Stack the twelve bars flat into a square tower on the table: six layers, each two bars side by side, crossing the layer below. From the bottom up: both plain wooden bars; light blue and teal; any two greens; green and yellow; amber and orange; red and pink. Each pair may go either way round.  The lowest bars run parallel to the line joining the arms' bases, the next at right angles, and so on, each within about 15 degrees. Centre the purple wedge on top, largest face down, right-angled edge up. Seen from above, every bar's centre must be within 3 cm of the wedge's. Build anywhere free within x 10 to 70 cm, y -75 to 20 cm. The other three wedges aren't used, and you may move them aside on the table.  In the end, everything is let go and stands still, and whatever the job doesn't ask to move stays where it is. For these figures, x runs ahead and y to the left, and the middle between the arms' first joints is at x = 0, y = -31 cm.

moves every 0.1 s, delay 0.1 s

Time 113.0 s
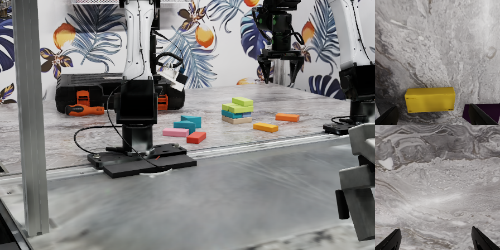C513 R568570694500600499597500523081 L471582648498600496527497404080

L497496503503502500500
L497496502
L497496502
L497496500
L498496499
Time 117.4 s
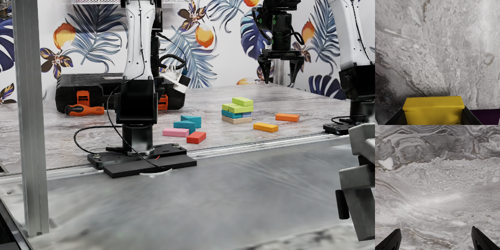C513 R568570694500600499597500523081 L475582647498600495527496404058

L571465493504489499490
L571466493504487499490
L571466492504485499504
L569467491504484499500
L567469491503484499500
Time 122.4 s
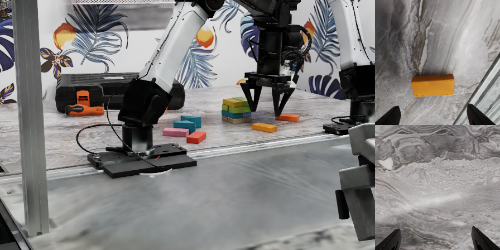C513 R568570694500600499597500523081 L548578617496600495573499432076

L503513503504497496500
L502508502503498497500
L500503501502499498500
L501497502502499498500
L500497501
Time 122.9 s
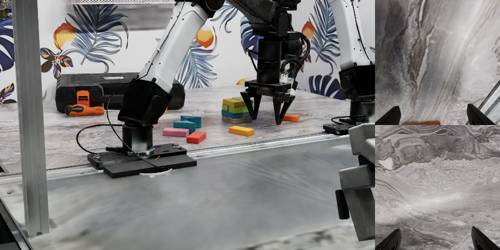C513 R568570694500600499597500523081 L549582618498600497574499433076

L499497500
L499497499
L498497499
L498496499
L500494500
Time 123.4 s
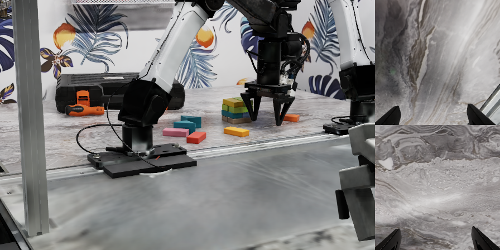C513 R568570694500600499597500523081 L549583617498600496575499433076

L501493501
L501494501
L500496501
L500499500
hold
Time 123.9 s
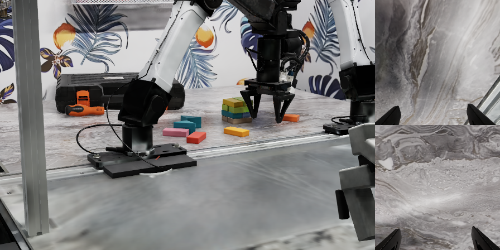C513 R568570694500600499597500523081 L549581618499600498575499433076

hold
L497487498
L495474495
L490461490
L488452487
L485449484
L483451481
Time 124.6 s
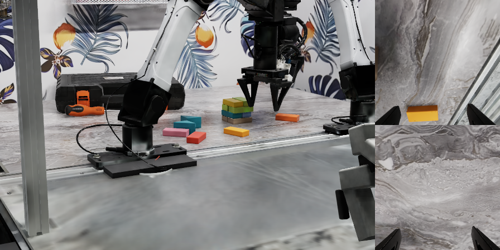C513 R568570694500600499597500523081 L546569615500600499575499434076

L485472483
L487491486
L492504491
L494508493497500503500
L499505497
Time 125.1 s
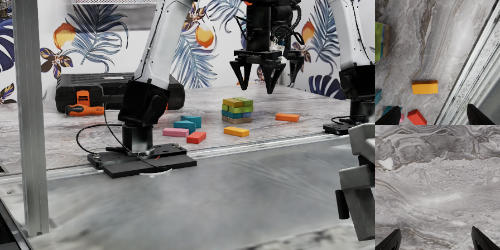C513 R568570694500600499597500523081 L542562610500600498575499434076

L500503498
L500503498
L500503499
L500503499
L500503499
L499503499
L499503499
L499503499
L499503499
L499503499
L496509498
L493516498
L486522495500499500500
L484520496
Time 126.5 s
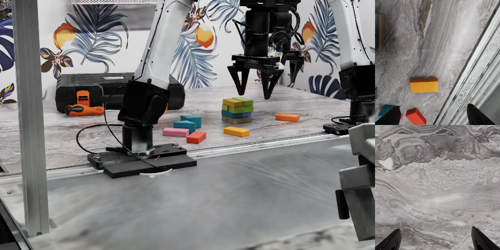C513 R568570694500600499597500523081 L539568607496600494575499434076

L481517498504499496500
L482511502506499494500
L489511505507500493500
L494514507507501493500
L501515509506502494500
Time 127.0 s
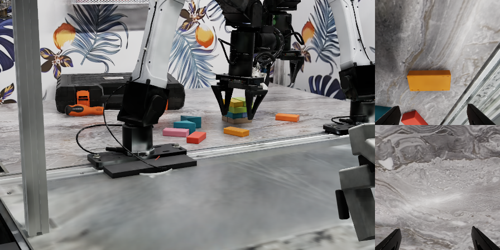C513 R568570694500600499597500523081 L529578603495600493577499437076

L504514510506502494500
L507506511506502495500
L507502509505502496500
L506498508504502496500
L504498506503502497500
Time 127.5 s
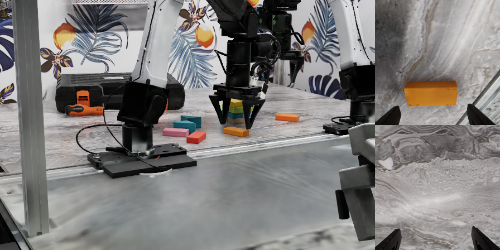C513 R568570694500600499597500523081 L529582604497600495577499437076

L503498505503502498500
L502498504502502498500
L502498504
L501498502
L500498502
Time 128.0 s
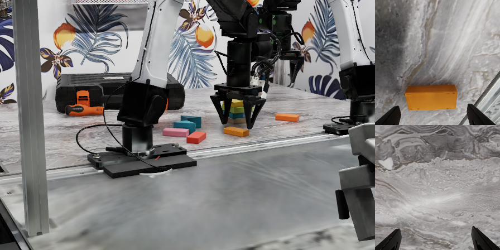C513 R568570694500600499597500523081 L530582605499600497576499435076

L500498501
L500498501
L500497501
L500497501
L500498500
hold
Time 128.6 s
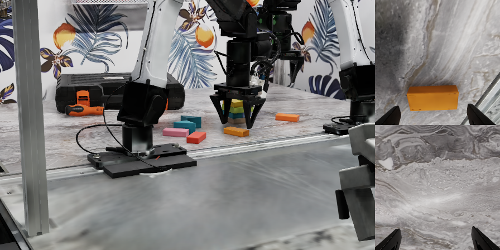C513 R568570694500600499597500523081 L530582605499600498576499435076

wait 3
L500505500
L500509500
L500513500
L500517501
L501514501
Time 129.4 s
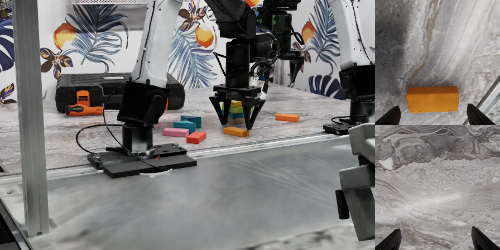C513 R568570694500600499597500523081 L529583605500600498576499435076

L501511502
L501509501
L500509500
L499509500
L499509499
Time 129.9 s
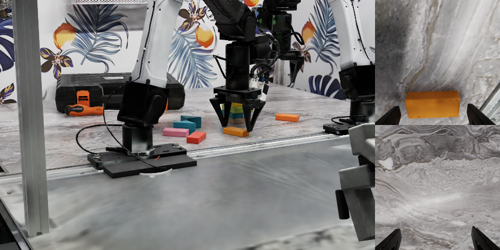C513 R568570694500600499597500523081 L530584606501600499576499435076

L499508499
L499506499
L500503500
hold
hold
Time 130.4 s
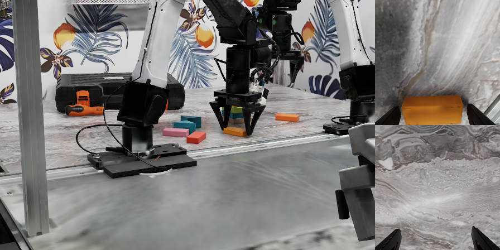C513 R568570694500600499597500523081 L530586605499600498576499435076

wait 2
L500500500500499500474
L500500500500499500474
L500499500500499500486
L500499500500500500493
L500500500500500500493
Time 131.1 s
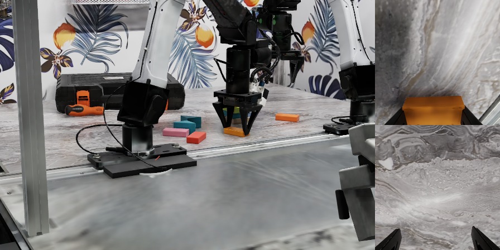C513 R568570694500600499597500523081 L529586605499600498576499435058

L500500500500500500493
L499485500
L498471499500499500490
L499458514500490500490
L503447530502481499504
L503442552502465498500
L499448561499453500490
L494471559495444502490
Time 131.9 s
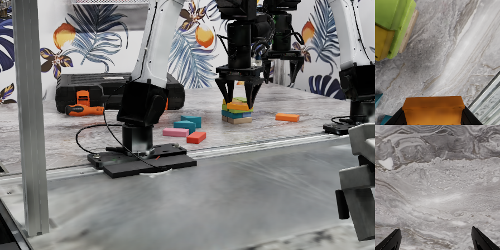C513 R568570694500600499597500523081 L532570619504600502588498453058

L492487553492439502490
L492497541492439502490
L495499537493440502490
L496503523494451502490
L496508512495462501490
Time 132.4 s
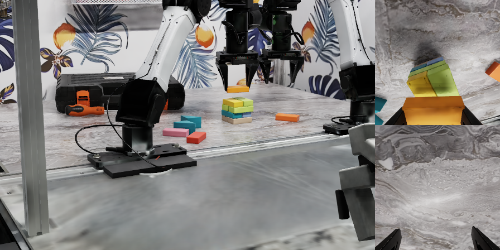C513 R568570694500600499597500523081 L531566645504600502597496522058

L494513498495476502490
L496513495497486502490
L498510496498493501490
L499506498499496501490
hold
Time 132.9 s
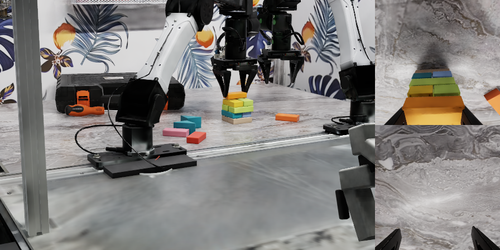C513 R568570694500600499597500523081 L530571646502600498589499546058

hold
L500499500500499500504
L500499500500499500520
L500499500500499500519
L500498500500500500512
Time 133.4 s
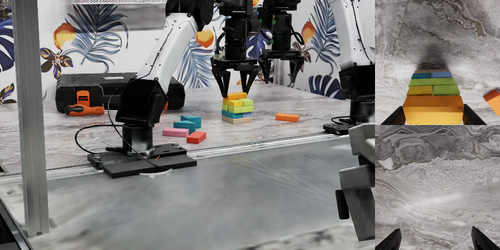C513 R568570694500600499597500523081 L530571646502600498588499548075

L500498500
L500478500502500499500
L500458500504500498500
L499456499504500498500
L496465496
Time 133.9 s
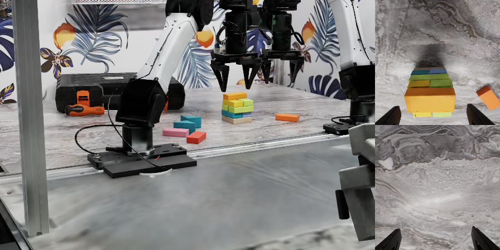C513 R568570694500600499597500523081 L531563648505600503588494548075

R500501491500503500500 L488483489
R499503482500507500500 L483491488497500502500
R499504457500516501500 L474495487497500503495
R496500439503523502500 L468491487498501502495
R494496427504530502500 L458488485500502501493
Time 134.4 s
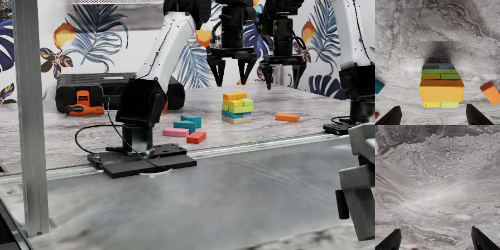C513 R569574681502600494599498513081 L525564643501600495587502550071

R492496426506535503500 L452487486503503499495
R492500428505538503500 L443489484505503499492
R493504428503540503500 L439491484506504498494
R494507446502535502500 L435494484507505498492
R496509462502529502500 L432496484507506499494
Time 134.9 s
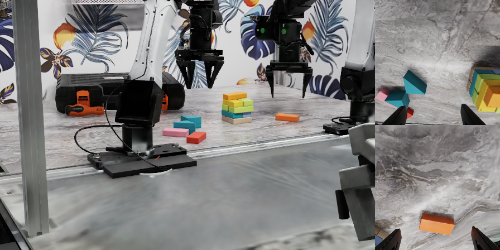C513 R567574649500600498598499478081 L500564634501600492585504552060

R497514483502521502500 L429497482507506499492
R498517494502514502500 L427498481507507500494
R497512501502508502500 L424498480506508500500
R496506503502504502500 L422499479506509501500
R497503502 L422500478505509501500
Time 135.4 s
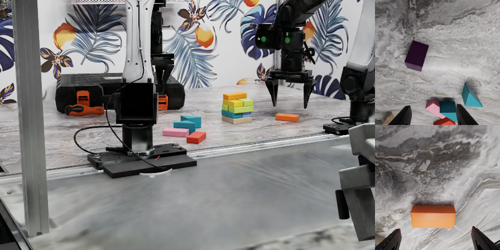C513 R567579645499600499592501462081 L468566624503600494584501555052

R499502500 L424501476505510501500
R500502499 L432501478504510502500
R501502499 L439501480504511502500
R501502499 L452501485504511502500
R501502499 L461502488503511502500
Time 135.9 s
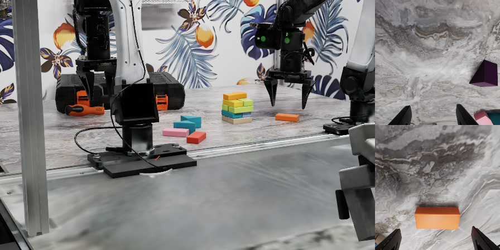C513 R566579646498600499592502461081 L440568614503600497584499555052

L474506491502509502500
L484510494501508501500
L492510497501507501500
L497508498500506501500
L499505499500505501500
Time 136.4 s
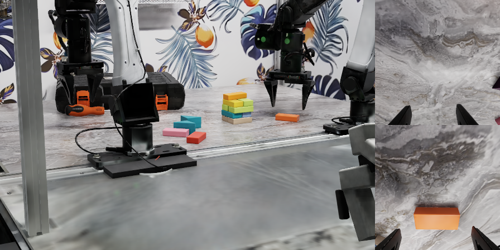C513 R566579645498600499592502461081 L432569612502600499586499550052

L500503499500504500500
L500503498
L500503498
L500503498
L500502498
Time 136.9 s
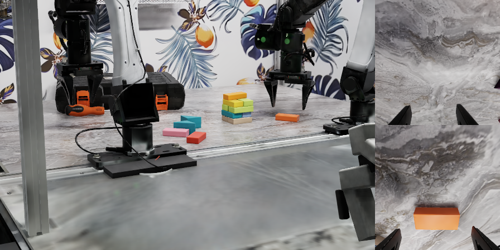C513 R566580645498600499592501461081 L432570612502600499588499548052

hold
hold
hold
hold
R498505498
R496509496499500500500
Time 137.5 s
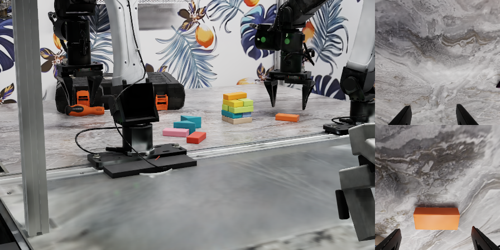C513 R566580645498600499592501461081 L432570612502600499588499547052

R497514497
R497515500
R497513501
R497511501
R496506501501501503500
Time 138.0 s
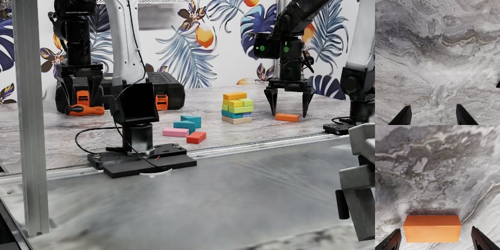C513 R567586644500600498592499461081 L432570612502600499588499547052

R496503501
R496500502
R497499501
R498499501
hold
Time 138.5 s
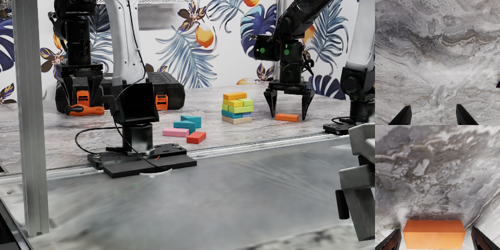C513 R566587644499600499592501461081 L432570611502600499588499547052

hold
hold
hold
hold
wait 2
R499500500500500500470
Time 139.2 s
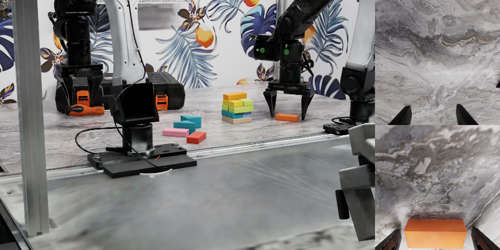C513 R566587644498600498592501461081 L432570611502600499588499547052

R499500500500500500470
R500500500500500500485
R500500500500500500493
R500499501500500500493
R500500500500500500493
R500480499
R500461498500499500490
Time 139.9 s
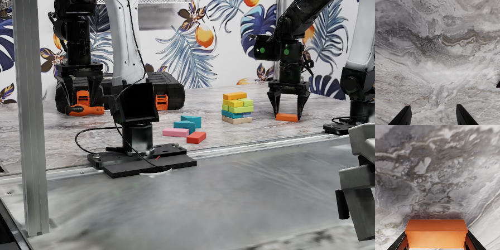C513 R566586644498600498592501461059 L432570611502600499588499547052

R478443494500483500490
R459436489500467500490
R441450478499447497490
R436468472499436494490
R448492474499441492490
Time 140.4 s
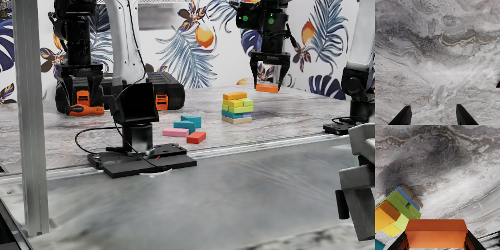C513 R545564640493600500600507502059 L432570611502600499588499547052

R459505480500449494490
R481507489500467495490
R493503496500480497490
R498499499500489499490
R499498500500494499490
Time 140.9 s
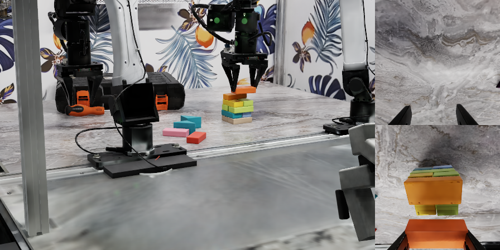C513 R536566635498600497591503541058 L432570611502600499588499547052

R499498500500496499490
R499497500500497499490
hold
hold
hold
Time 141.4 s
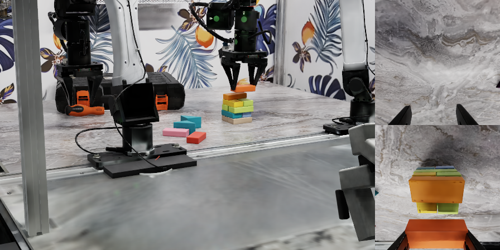C513 R536565635499600497589502545058 L432570611502600499588499547052

hold
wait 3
R498509502501499501490
R498517503
R497520506
R498521508
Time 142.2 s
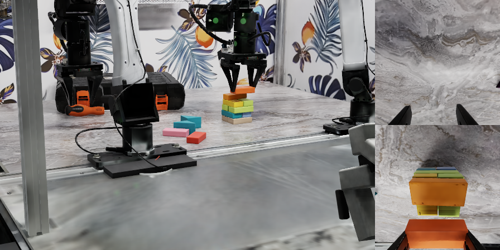C513 R535567635499600497589502546059 L432570611502600499588499547052

R497514508
R499509506
R501506505
R503505504
R503506504
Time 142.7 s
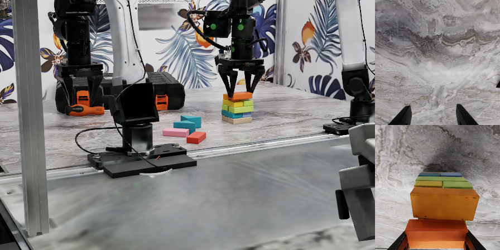C513 R534570635499600497588503548059 L432570611502600499588499547052

R504505504
R503504504
R501502503
hold
hold
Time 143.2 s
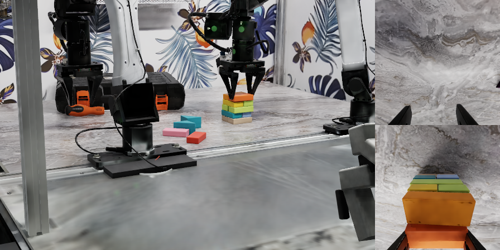C513 R534571636499600497588502547059 L432570611502600499588499547052

hold
hold
hold
R501500500500500500519
R501499499500500500519
R501498500500500500514
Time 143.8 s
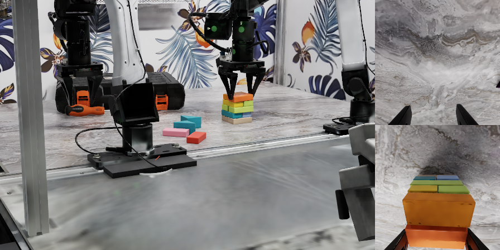C513 R535572636499600498588502547076 L432570611502600499588499547052

R500497500
R500483499
R500468499
R493466489500496500500
R487470479501492501500
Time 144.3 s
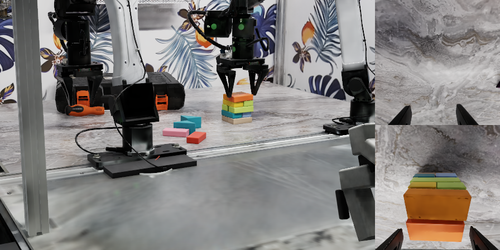C513 R534568636499600497588502547076 L432570611502600499588499547052

R479485457500484500500
R471497439500478499500
R462508430499474498500
R458516429500473498500
R458518432500472499500
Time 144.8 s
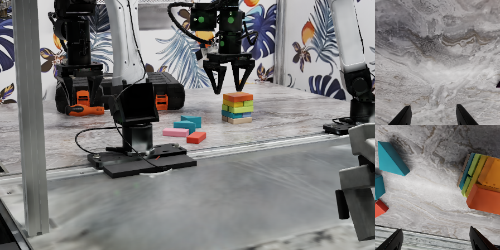C513 R524566617500600498573501568076 L432570611502600499588499547052

R458517433500471500500
R461516440499472502500
R465516446499474502500
R476517462499480501500
R482517473499485501500
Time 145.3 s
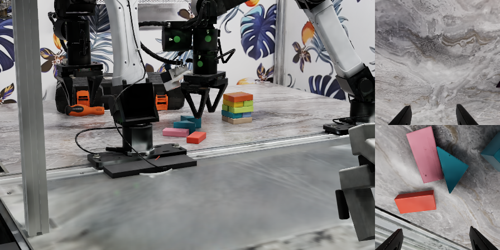C513 R508575591501600498542501591076 L432570611502600499588499547052

R491518485499491500500
R493518490499495501500
R494512492499497501500
R497508492
R499506493
